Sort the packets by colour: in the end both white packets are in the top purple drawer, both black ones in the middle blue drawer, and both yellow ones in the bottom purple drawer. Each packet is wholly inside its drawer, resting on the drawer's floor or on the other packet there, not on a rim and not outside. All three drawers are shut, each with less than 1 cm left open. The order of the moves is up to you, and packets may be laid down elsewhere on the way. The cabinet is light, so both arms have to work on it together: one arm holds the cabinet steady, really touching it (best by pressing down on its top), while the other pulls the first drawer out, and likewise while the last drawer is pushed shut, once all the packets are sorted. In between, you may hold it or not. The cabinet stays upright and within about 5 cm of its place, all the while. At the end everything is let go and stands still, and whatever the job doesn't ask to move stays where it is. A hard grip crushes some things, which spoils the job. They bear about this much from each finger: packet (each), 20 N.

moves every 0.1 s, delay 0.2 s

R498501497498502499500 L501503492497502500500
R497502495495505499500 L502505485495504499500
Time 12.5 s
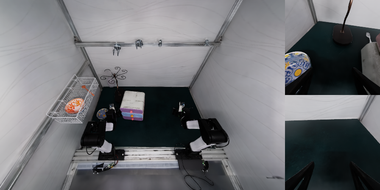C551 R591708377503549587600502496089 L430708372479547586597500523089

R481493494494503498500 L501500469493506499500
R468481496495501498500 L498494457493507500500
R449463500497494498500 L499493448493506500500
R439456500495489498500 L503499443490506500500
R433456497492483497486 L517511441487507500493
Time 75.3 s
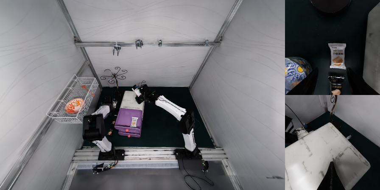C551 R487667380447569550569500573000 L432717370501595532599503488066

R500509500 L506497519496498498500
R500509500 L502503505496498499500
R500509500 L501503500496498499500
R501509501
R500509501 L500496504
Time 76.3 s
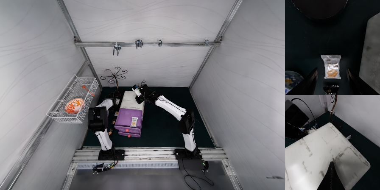C551 R487667380447569550569500573000 L435717377503597525599501487066

R501509501
R500509500
R500509500
R500509500
R501509501 L498500499502497500500
R501509501 L496501498504493500500
R500509500 L497510495504493501500
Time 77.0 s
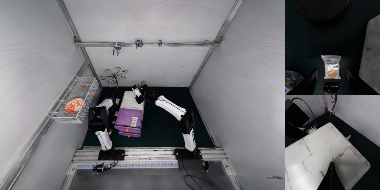C551 R487667380447569550569500573000 L435717377503597525599500488066

R500509500 L497517492504494501500
R500509500 L497515492503496501495
R501509501 L497511494502498501495
R500509500 L497504499502499501495
R500509500 L497501500502500501495
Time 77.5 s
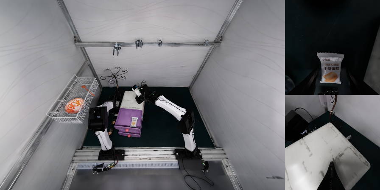C551 R487667380447569550569500573000 L436724373503597524600499494062

R500509500 L497501499502500502495
R501509501 L497501499501500502495
R501509501 L497501498501500502495
R500509500 L497501498501500501495
R500509500 L498501498501500501495
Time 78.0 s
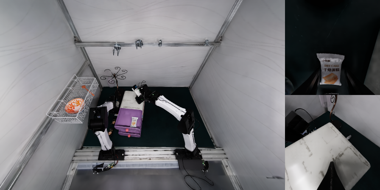C551 R487667380447569550569500573000 L435724374503597525600499494054

R500509500 L498500498501500501495
R501509501 L499500498500500501495
R500509500 L499500498500500500495
R500509500 L500500498499500500495
R500509500 L500500498499500500495
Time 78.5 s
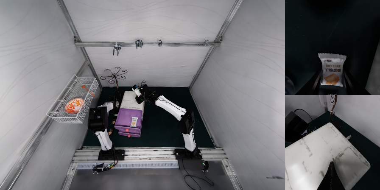C551 R487667380447569550569500573000 L435724374501597526600501494045

R501509501 L500500498499500500495
R500509501 L500500498499500500495
R500509500 L500500498499500500495
R500509500 L500500498499500500495
R500509500 L500500498499500500495
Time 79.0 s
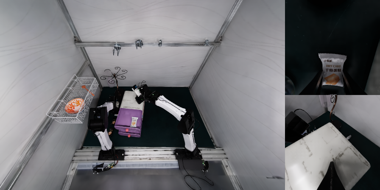C551 R487667380447569550569500573000 L435724374501597526600501494039

R501509501 L501494493497500499495
R501509501 L501489489496500499507
R500509501 L501469486497501499500
R500509500 L499450488501502499500
R500509500 L497427488507503499500
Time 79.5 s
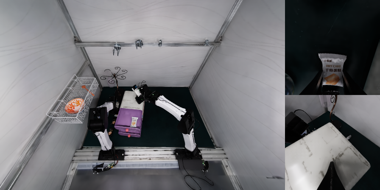C551 R487667380447569550569500573000 L435723370501598521600500494039

R500509500 L495413486511503499500
R500509500 L496412475511503499500
R500509500 L499416466509503499500
R501509501 L507424458505501499500
R501509501 L515428454502500499500
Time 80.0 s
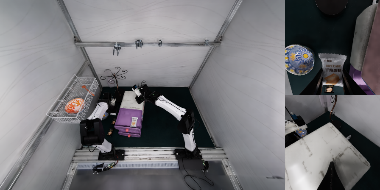C551 R487667380447569550569500573000 L432693361501595533600501494039

R500509501 L528434453498500500500
R500509500 L537439452496500501500
R500509500 L547455454494499501500
R500509500 L550469455493497501500
R500509501 L551493465495496499500
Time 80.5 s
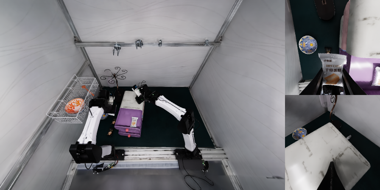C551 R487667380447569550569500573000 L444666345502594535599502489039

R501509501 L549508478499494497500
R501509501 L535529488500493497500
R500509500 L525542495500494498500
R500509500 L514540503502495498500
R500509500 L510532510505497498500
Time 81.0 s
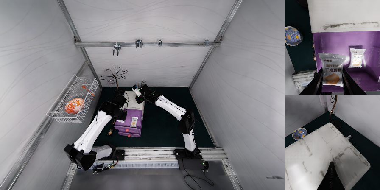C551 R487667380447569550569500573000 L463673331503597524599501485039

R500509500 L506519511506498498500
R500509500 L504513508505498498500
R500509501 L504504508505499498500
R501509501 L504499508505499498500
R501509501 L504497508505499499515
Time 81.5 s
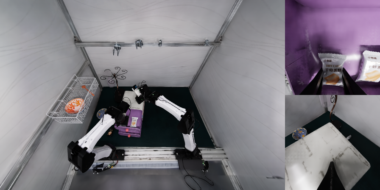C551 R487667380447569550569500573000 L463685329501598522599501487039

R500509500 L504497508504499499515
R500509500 L504497508504499499510
R500509500 L504497507504499499500
R500509500 L503497507504499499500
R500509500 L502498505
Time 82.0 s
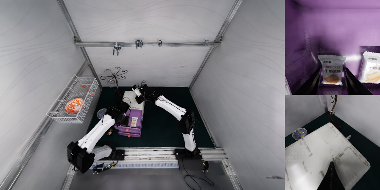C551 R487667380447569550569500573000 L464685330502597523599501487053

R500509501 L501498503
R501509501
R500509501
R500509500
R500509500
